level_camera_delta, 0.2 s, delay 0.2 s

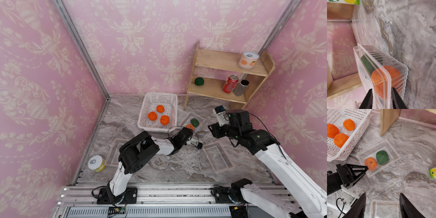R 275 569 345, -21 72 66, 95 -1 31, 51. L 179 737 401, 55 48 68, -31 88 -37, 29. Camera 798, 0 77 63, 100 0 0

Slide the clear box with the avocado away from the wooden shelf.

R500500500500500500499 L499501499500500501485
